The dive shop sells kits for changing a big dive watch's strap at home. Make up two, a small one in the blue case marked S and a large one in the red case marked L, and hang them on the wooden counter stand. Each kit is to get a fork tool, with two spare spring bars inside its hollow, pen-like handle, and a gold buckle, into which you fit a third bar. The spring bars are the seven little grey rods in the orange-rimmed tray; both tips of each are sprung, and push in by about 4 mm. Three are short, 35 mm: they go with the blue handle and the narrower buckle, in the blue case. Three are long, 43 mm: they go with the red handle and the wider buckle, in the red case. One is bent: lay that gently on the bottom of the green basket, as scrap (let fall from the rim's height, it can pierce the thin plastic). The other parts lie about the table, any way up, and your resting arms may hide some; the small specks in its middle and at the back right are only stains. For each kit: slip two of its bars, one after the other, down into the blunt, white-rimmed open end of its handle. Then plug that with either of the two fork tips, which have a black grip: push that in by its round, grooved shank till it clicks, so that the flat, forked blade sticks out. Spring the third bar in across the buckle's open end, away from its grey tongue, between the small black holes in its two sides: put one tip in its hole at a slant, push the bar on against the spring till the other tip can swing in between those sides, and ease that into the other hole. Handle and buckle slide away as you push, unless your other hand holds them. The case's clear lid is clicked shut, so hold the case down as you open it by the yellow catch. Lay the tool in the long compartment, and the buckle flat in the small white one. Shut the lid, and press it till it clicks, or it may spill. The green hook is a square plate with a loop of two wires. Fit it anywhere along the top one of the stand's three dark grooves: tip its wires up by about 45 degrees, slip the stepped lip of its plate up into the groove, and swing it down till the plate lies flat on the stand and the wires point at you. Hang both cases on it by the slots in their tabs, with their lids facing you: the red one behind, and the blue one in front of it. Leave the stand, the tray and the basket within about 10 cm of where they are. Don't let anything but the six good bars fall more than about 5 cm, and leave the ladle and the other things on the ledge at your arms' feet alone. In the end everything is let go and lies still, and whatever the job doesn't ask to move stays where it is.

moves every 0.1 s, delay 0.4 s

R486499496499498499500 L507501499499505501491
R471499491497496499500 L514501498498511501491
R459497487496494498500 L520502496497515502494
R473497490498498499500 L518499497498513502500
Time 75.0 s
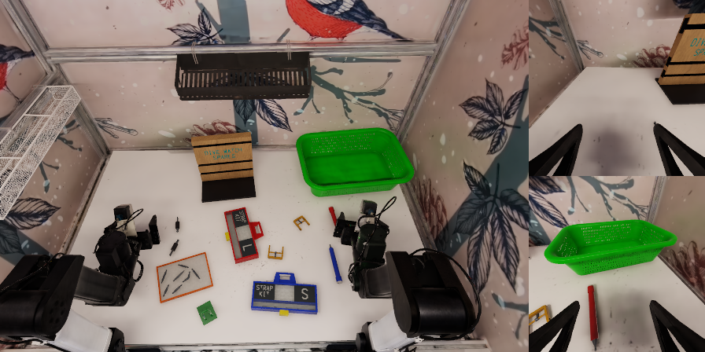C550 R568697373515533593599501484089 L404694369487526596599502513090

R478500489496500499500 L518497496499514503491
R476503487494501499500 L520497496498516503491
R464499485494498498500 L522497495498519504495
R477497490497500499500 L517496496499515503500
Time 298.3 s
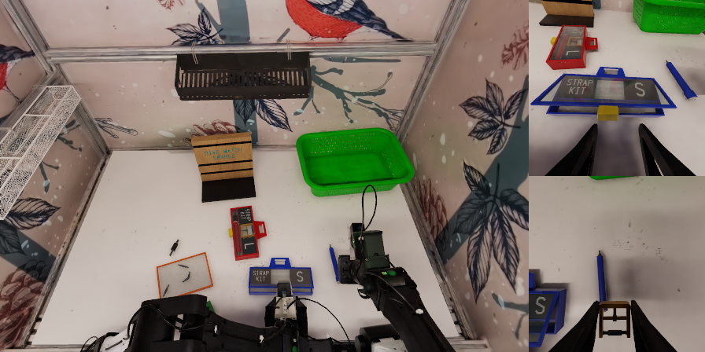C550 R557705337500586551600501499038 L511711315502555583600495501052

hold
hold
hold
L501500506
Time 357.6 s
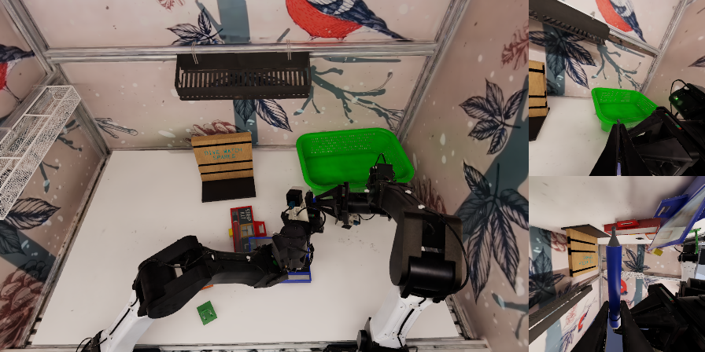C550 R530678371406528522478502402013 L529667371528495596591470471005

hold
hold
hold
L493493488
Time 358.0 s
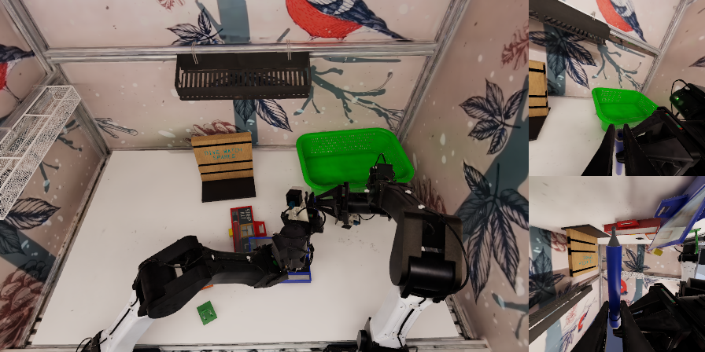C550 R530678371406528522478502402013 L529667371528495596591470472012

L485487477500500499500
L483486477
L473489478494501501500
L464490483490501502500
L460493485487501503500
L459496487485502503504
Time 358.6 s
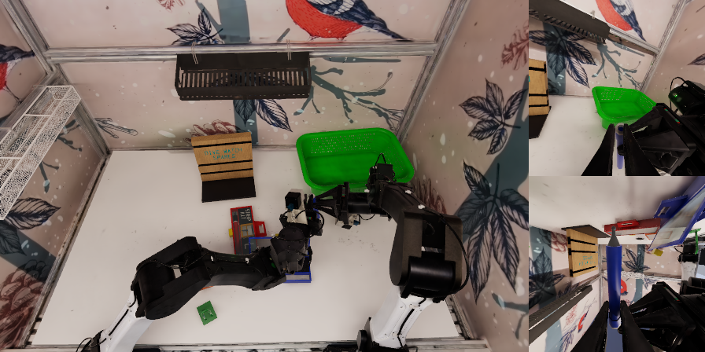C550 R530678371406528522478502402013 L527669367530497595591472471012

L458506487483502505500
L458514489482502507500
L455518491481501508505
L453518490480501508505
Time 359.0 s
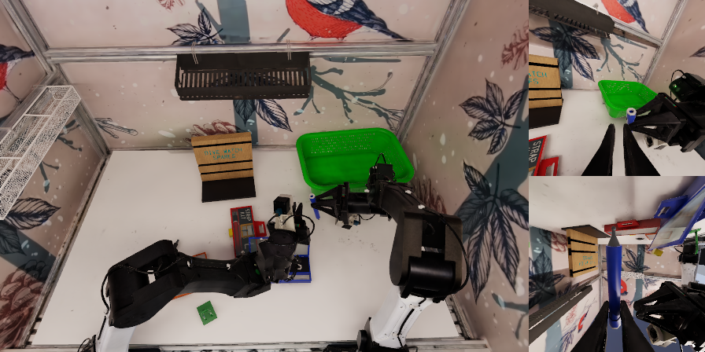C550 R530678371406528522478502402013 L519666361532507595592473471012

L456517490482501507500
L454517491480501508500
L452519492479501510500
L460517493483500509500
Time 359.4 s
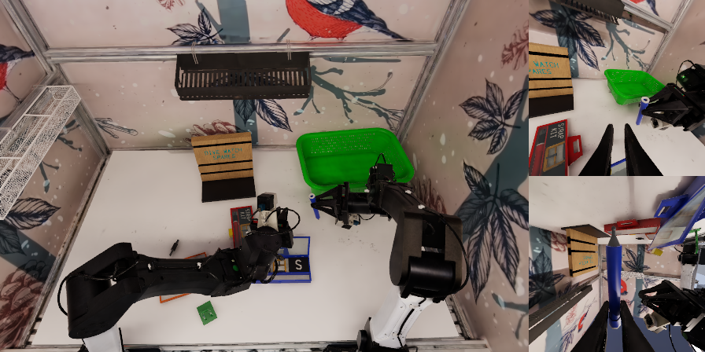C550 R530678371406528522478502402013 L507669359534525591593475473017

L457519492482501509507
L455521491480502510507
L460518492483501509505
L456515492483501509505
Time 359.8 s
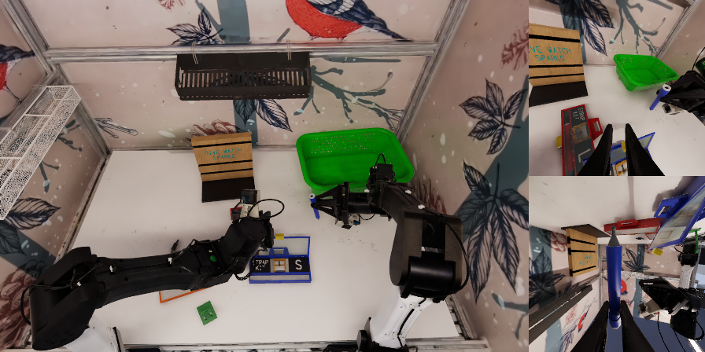C550 R530678371406528521478502402013 L496672358532542585594477476017

L456516490481502509500
L462512491484502508500
L459510493484502508500
L460508492483503509500
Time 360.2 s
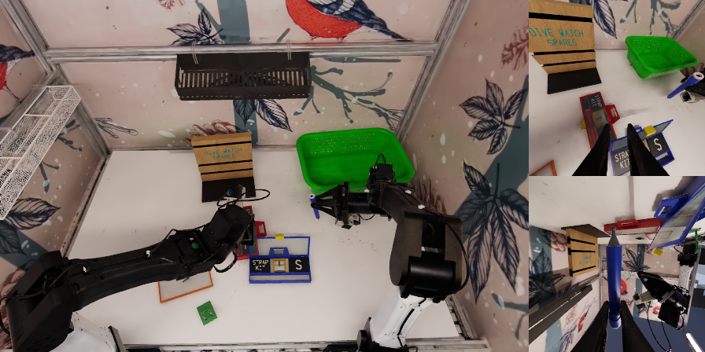C550 R530678371406528521478502402013 L485676358529558576596482477024

L466503493486503507500
L462503495486503507505
L461506493484504508505
L465504493486504507500
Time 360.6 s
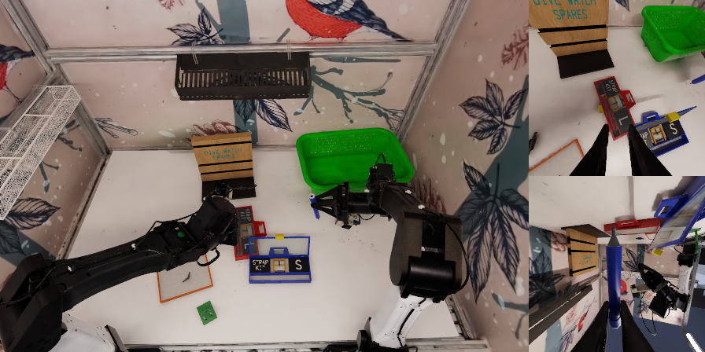C550 R530678371406528521478502402013 L474683357524573563597486479025

L463506493485504508500
L463513491483505509500
L465514492484504509500
L463519491482504510500
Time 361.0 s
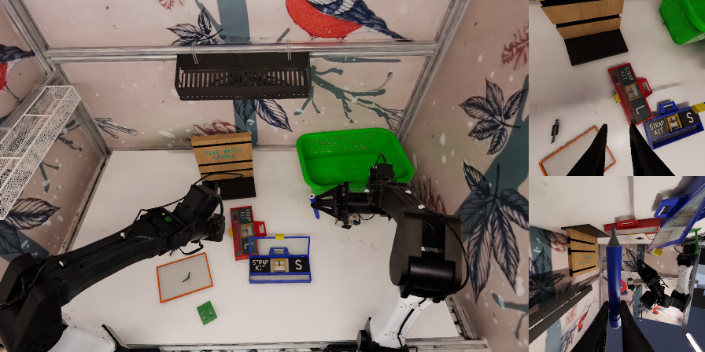C550 R530678371406528521478502402013 L462685359519583552598489481028

L462521489481505510500
L464519490483505509500
L462520489482504510500
L462521487481505510500
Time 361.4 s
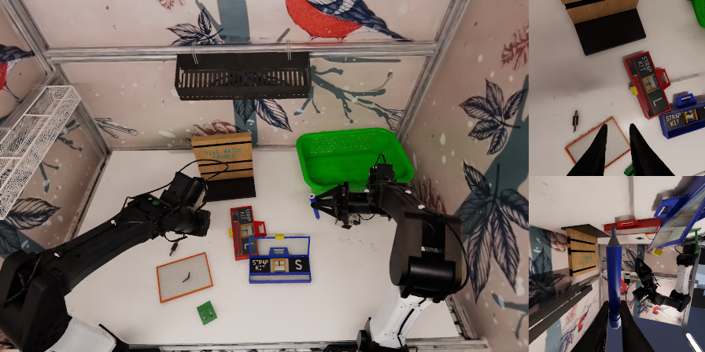C550 R530678371406528521478502402013 L452688359515591539598493480028

L464520488482505509500
L465520487483504509500
L469518485484504508500
L473515486485504507500
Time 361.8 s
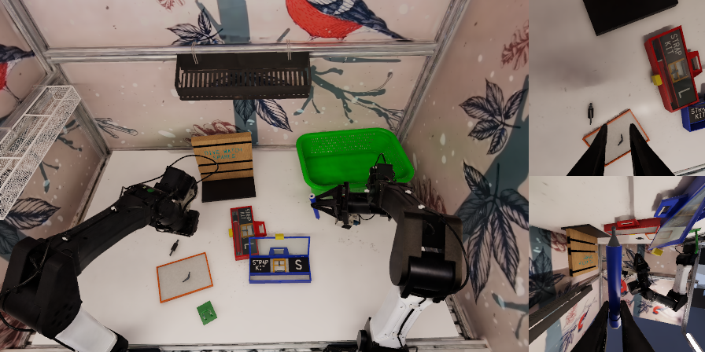C550 R530678371406528521478502402013 L442694359508597524597497478028

L476513487487503506500
L480510487489502506500
L485509487492501504500
L489509488494501504500
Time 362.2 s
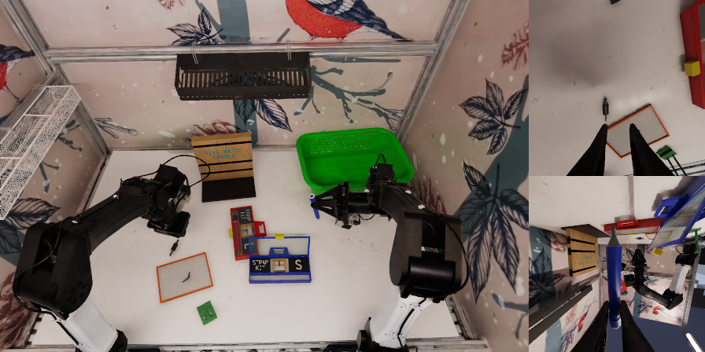C550 R530678371406528521478502402013 L433701359502599510597500475028

L490509489495500503500
L491512489495500503500
L491514488495499503500
L491516486494499503500
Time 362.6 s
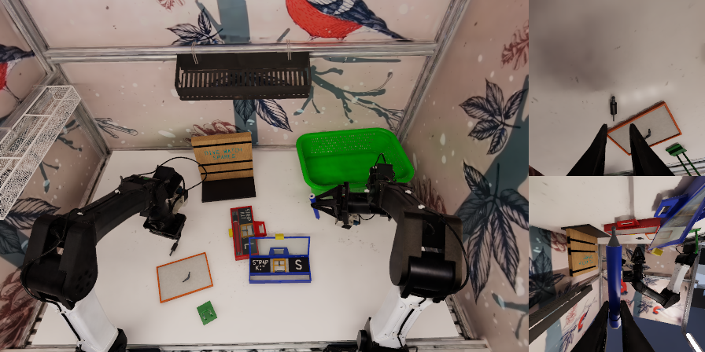C550 R530678371406528521478502402013 L430703359501600505596501473028

L491514485494499503500
L491511485494499503500
L491508485494499503500
L491507485494499503500
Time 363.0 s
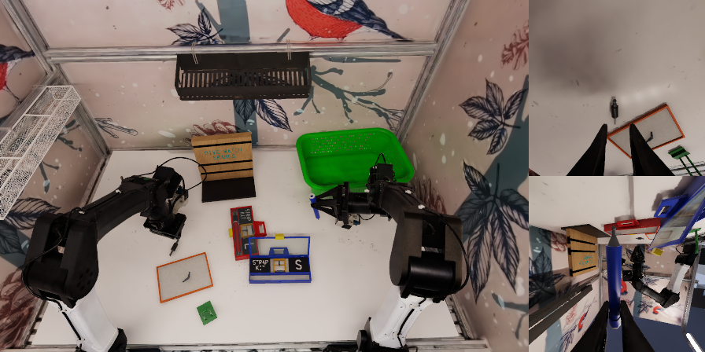C550 R530678371406528521478502402013 L430705359501600506596501472028

L491508485494499503500
L491507485494499503500
L492506486495499503500
L494504489496499503500
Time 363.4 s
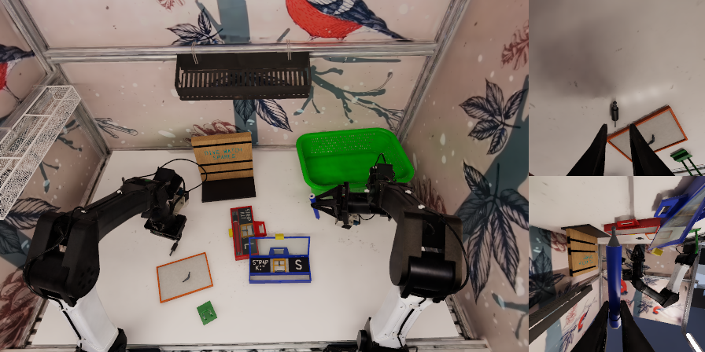C550 R530678371406528521478502402013 L430706359501600506596501472028

L497502493497499502500
L498500497
hold
hold
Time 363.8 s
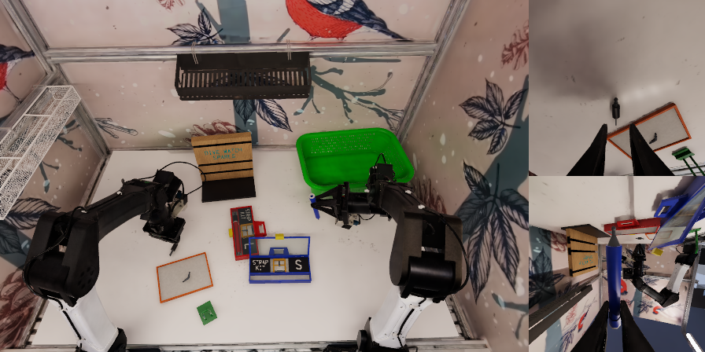C550 R530678371406528521478502402013 L428708357500600502596501473028

hold
hold
hold
L500507501
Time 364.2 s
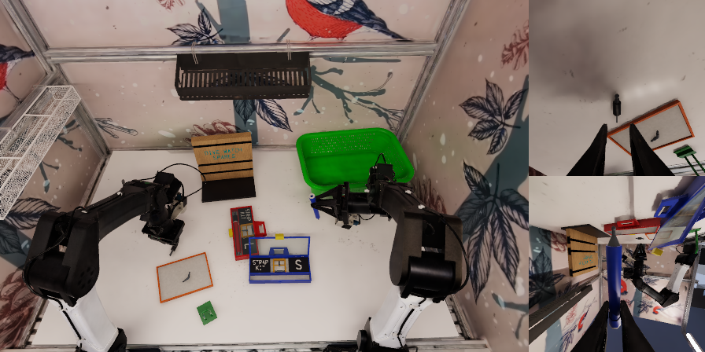C550 R530678371406528521478502402013 L427708356498600500596502473028

L500513501
L499517501
L499518501
L500514503
L500511504
L500509504
L500509502
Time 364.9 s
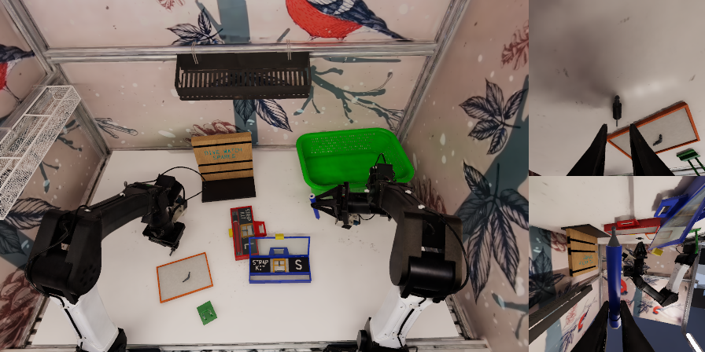C550 R530678371406528521478502402013 L427712355498600498596502473028

L500510502
L500511501
L500508502
L500505502
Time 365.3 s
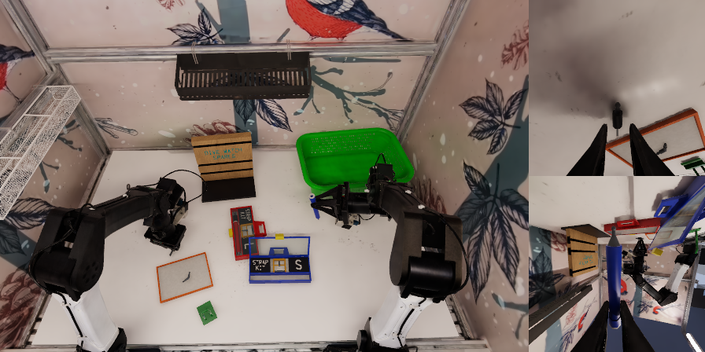C550 R530678371406528521478502402013 L427715355498600499596502473028

L500502502
L499502502
L499502501
hold
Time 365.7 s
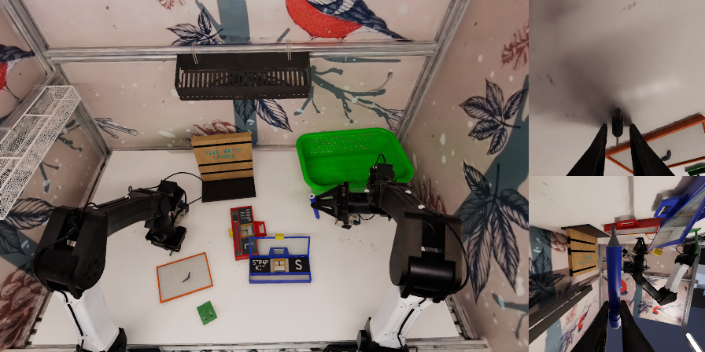C550 R530678371406527521478502402013 L427717355498600499596502473028

hold
hold
hold
hold
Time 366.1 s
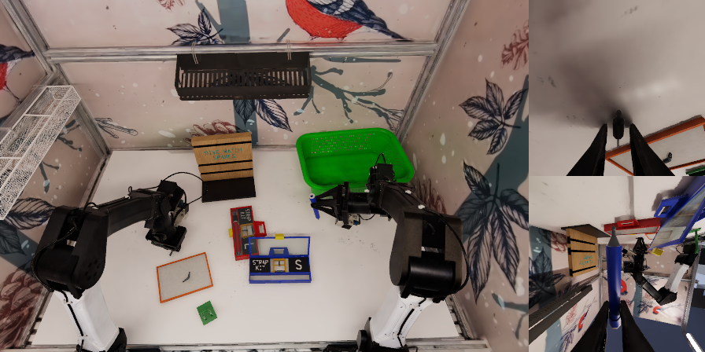C550 R530678371406527521478502402013 L427717355498600500596502473028

hold
L500500500500500500471
L500500500500500500471
L501500500500500500486
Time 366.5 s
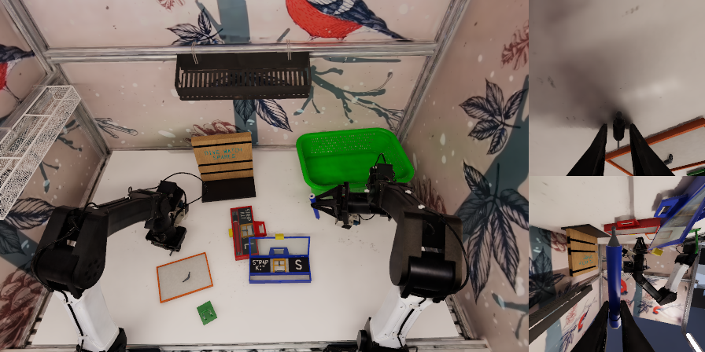C550 R530678371406527521478502402013 L427717356498600500596502473028

L501500500500500500489
L500500500500500500489
L501500500500500500489
R495499497504497499490 L504485500501500499490
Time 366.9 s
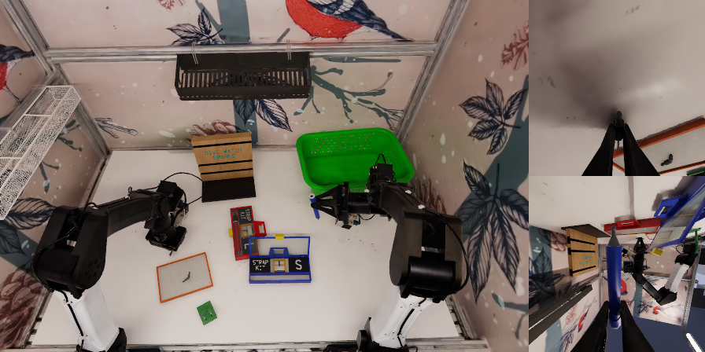C550 R530678371406527521478502402013 L427717356498600500596502473012

R490499494508495498490 L507470500501499498490
R485498491511492497490 L510456501502498496490
R486498492510493497490 L510454505504498496490
R485497490512492497490 L516451499501496493490
R485496489514492497490 L521454487496494491490
R483496487515491497490 L525455480492492489490
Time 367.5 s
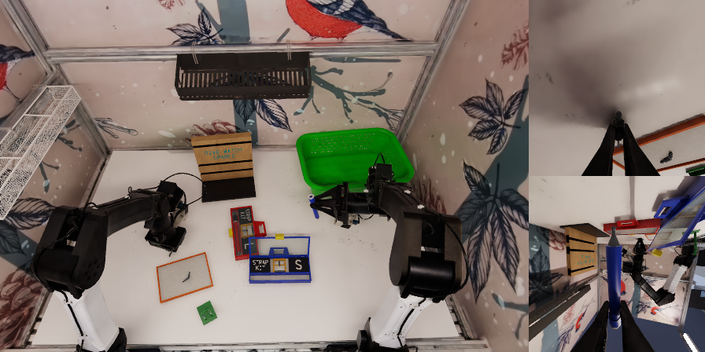C550 R528678370406527519481506402013 L427715355498600498597502474012

R481496486516491497490 L529453475490491488490
R480496487517491497490 L530451473490491487490
R480495487517491497490 L531451471489490486490
R480495489518491498490 L532452468489490486490
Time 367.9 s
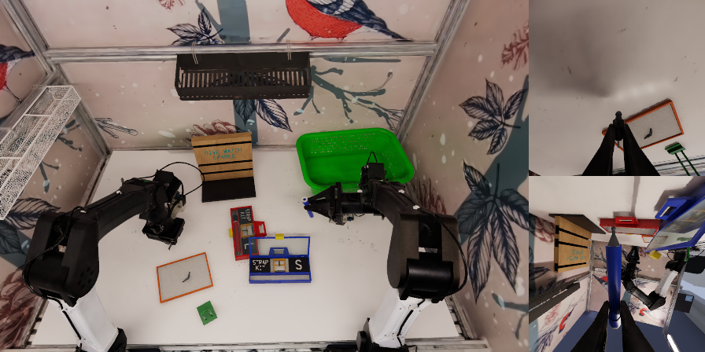C550 R523677368405527515490517402013 L430704354504600497598496480012

R481495490519491498490 L533453466488490486490
R480495489519491499490 L534454465488490486490
R486496492515493499490 L526463473491493489490
R484495492516493499490 L527465473491492489490
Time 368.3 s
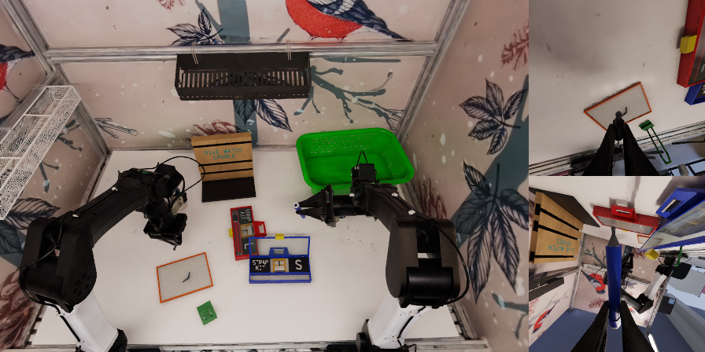C550 R517675363404527509499530405013 L438694348515598488598484490012

R481494491517493500490 L530465471490492489490
R479494489518492500490 L532465470490492488490
R477493488519492501490 L536461469490491487490
R477492490520492502490 L536460468490490487490
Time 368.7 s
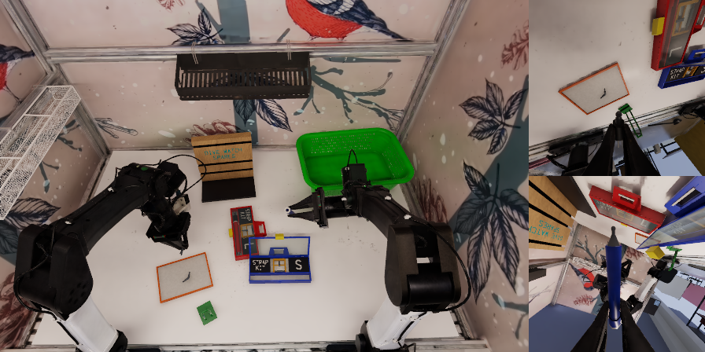C550 R512674360404526505507541409013 L445686341524595479597475500012

R476493489520492502490 L537460468490490487490
R474492489520492503490 L539459469490490487490
R473491489520493503490 L540459470489490487490
R472491489519493504490 L541459470489490487490
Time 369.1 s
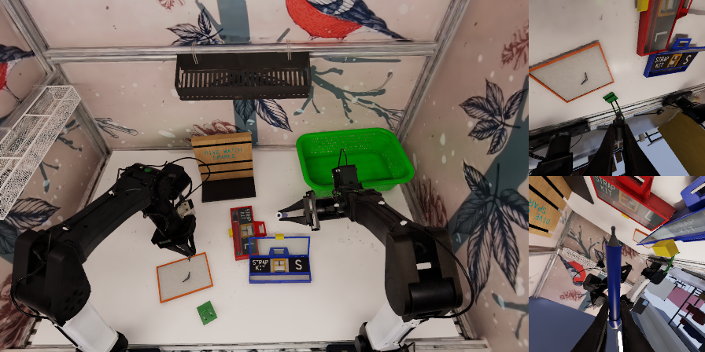C550 R504672355403525499514553417013 L453680333533590472594468510012

R470493489520493504490 L542458473489490487490
R468494490520494505490 L543456476490490486490
R467496490520495505490 L545455480491490486490
R477495496517498504490 L534463486494492488490
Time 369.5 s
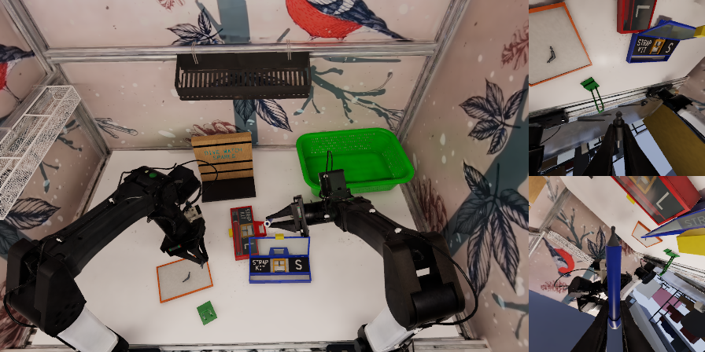C550 R496671350403522492520565427013 L464673325543584467590462520012

R477497499516500504490 L524470493496494490490
R477500500515501504490 L515477499498496491490
R475503497514500504490 L513479502499497492490
R477505498513500503490 L512480502500499492490
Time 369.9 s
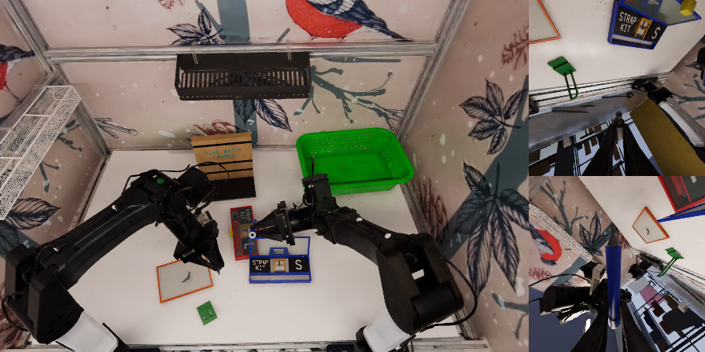C550 R486671343403518484524575438013 L475666319551578463586459531012

R481505503511502503490 L511482501500499493490
R484505504510503503490 L511484501499500493490
R489504505508504502490 L510486500499500494490
R493503507507504501490 L509488502499501494490
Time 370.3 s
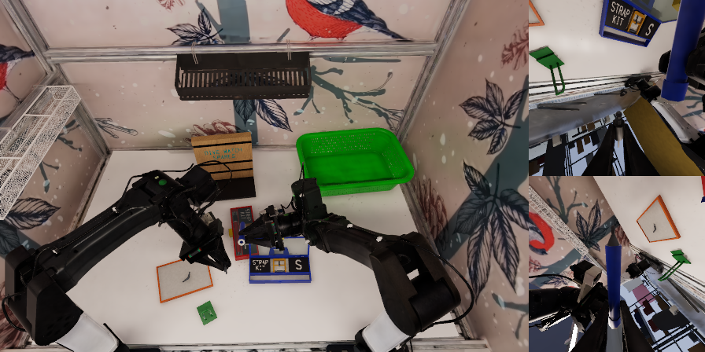C550 R479671339403516481524581446013 L477665320554576464583458536012

R496501509506504501490 L508490504499501494490
R496502509505504501490 L508491506500501494490
R496502508505504501490 L507492506500501494490
R497502508505504501490 L506491508501501494490
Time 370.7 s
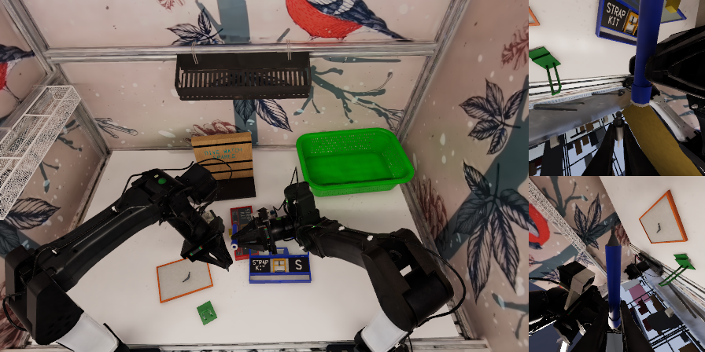C550 R476672338403515480523583450013 L478664321555576464583457536012

R498502506504503500490 L506490506501501494490
R498501504503502500490 L507488504501502494490
R499501502 L507487502501502494490
L506487501501502494490
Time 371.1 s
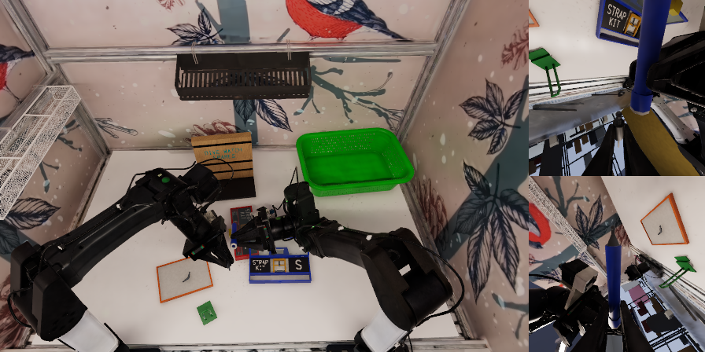C550 R476672339403515482522585452013 L478666322555575464583458537012

L506488500501502494490
L506488499500502494490
L505489499500501495490
L503493499500501497490
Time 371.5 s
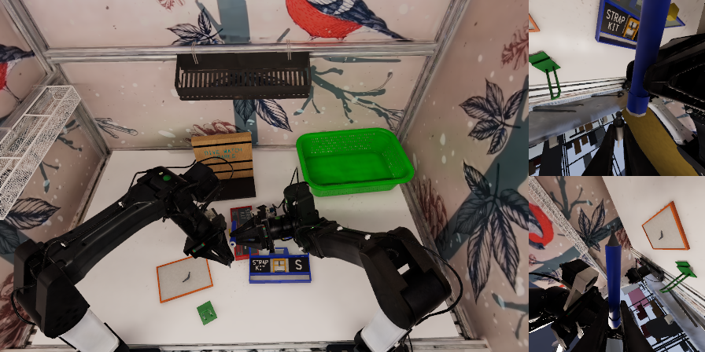C550 R475672340402516485521586453013 L478666323555575464583457537012

L501497499
hold
hold
hold
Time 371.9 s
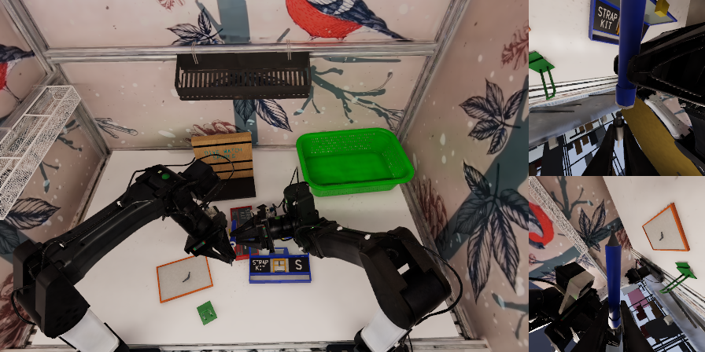C550 R475672340402516485521586454013 L480663323558573464581453536012

hold
hold
L499501503500500499490
L499502507500500498490
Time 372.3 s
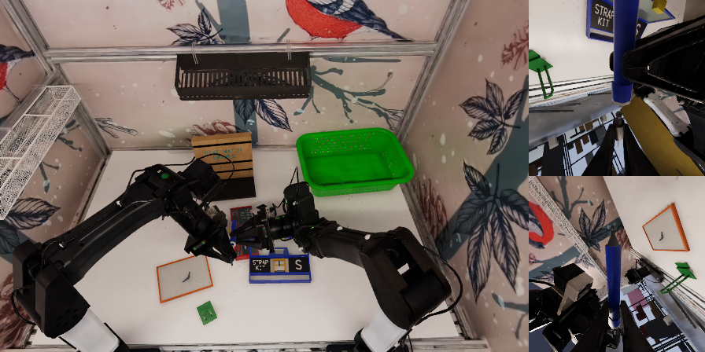C550 R475672340402516485521586454013 L480663323558573464581453535012

L499502509500500497490
L500503510501500497490
L501501506
L502501505
L502502507
L502503509
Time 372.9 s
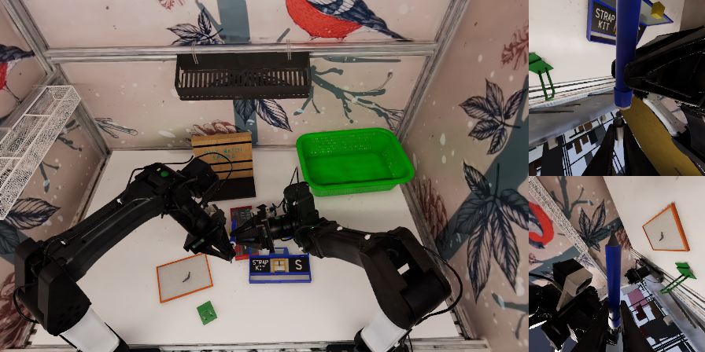C550 R475672340402516485521586454013 L479663325559572464580452536012

L502504510
L501503506
L501502504
L500501503
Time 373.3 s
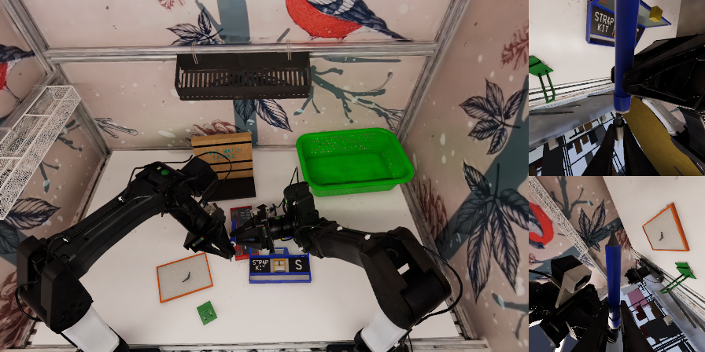C550 R475672340402516485521586454013 L479664327560571464580451536012

L500501503
L500501503
L500501503
L500501503
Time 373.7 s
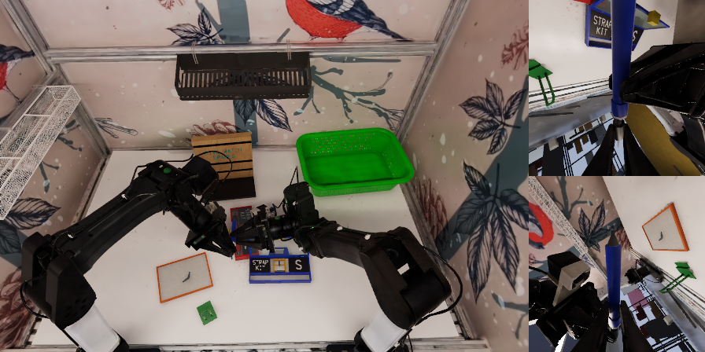C550 R475672340402516485521586454013 L479664328560571463579451536012

L500501503
L500501503
L500501503
L500501503
L500502502
L500501502
L500501502
L500501502
L500501502
L500501502
L500501502
L500501502
L500501502
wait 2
L497503501498500501490
L495505501496500503490
L495506505496500503490
L495505504496501503490
L496505503497501502490
L496507506498501502490
R499499498 L496508509
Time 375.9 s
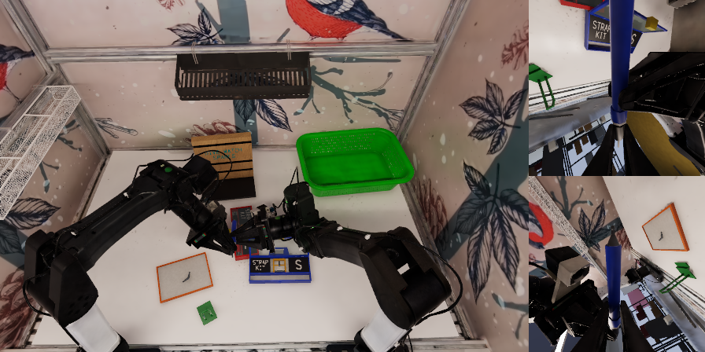C550 R476672340402516485521586453013 L479666330561570464579450536012

R499498497 L496509511499500503490
R499497496 L496509510
R499496495 L496508509
R499496494500497502490 L496507508501499503490
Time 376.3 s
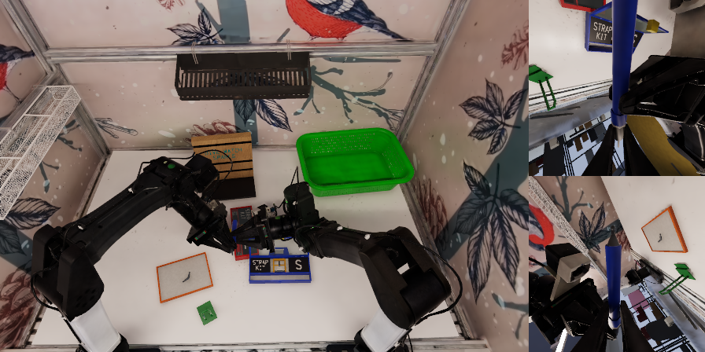C550 R476673341402517486521586453013 L479666331561569461579451536012

R499496494500497502490 L496507508501499503490
R499495494501497502490 L497503503503499502490
R499495494501497502490 L497500498504499502490
R499496494501497502490 L497499496504499502490
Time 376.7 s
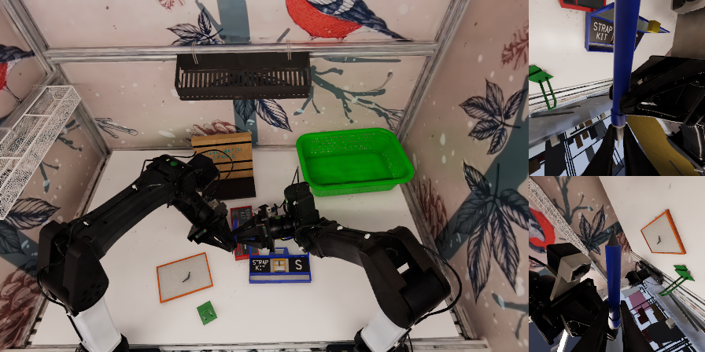C550 R476673342402517487521585452013 L479667332561568459579451536012

R499496494501497502490 L497498494504499502490
R499496494501497502490 L497497492503499502490
R499498494 L497497490502499502490
R499499496 L498499494
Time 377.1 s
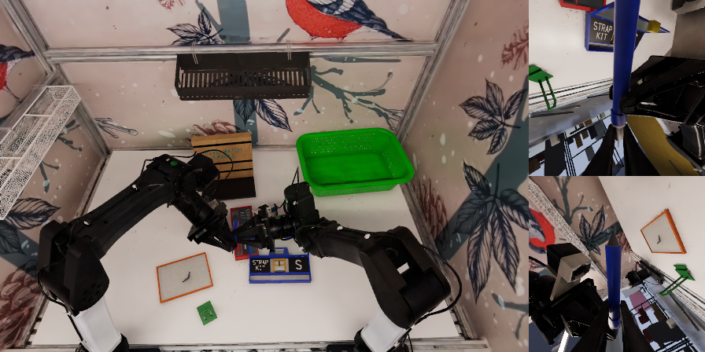C550 R476673342402517488521585452013 L479666332561568460579451536012

R499500497 L498501498
L499503502
L500503503502500502490
L500503502
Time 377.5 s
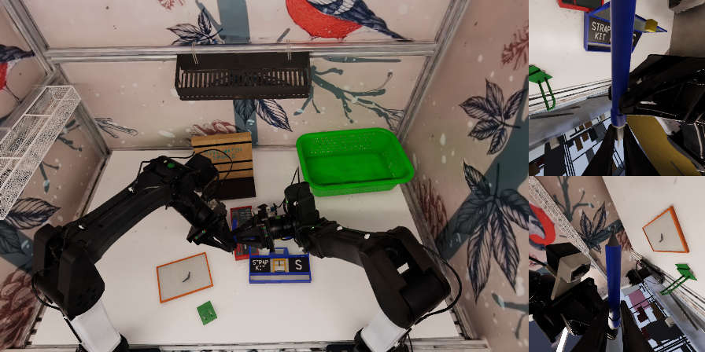C550 R476672341402515486520586453013 L479666331561569461579450536012

L500503502
L500503502
L499503502
L500503502
L500503502
L500503502
L500503502
L499505506
L499507510
L499509514
L499510517502499502490
L499511521503499502490
R499498499 L499513525504498502490
R499497499 L499512524505498501490
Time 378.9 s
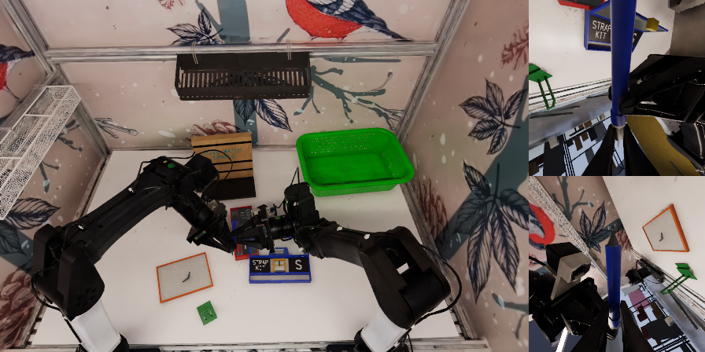C550 R476673341402515486520586453013 L479666331561568460579451537012

R499497497 L499511522506498501490
R499496496502497501490 L499511521506498501490
R498495496502497501490 L499510521506498502490
R498495496502497501490 L499508517506498502490
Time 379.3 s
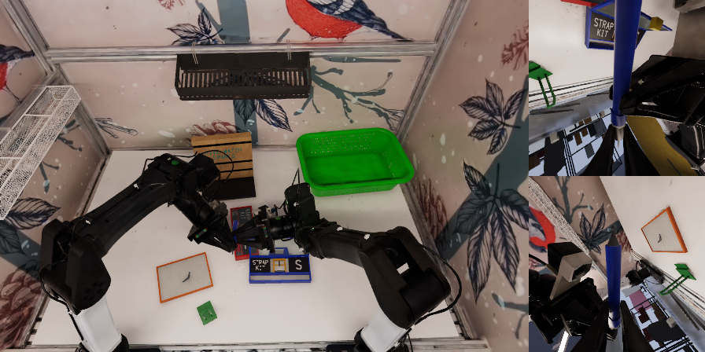C550 R476673342402516488520585451013 L479666332560567457580453538012

R498495496502497502490 L499506514507497502490
R498494496503497502490 L499504511507497501490
R498494496503497502490 L499503509507497501490
R498494496503497502490 L499502508507497501490
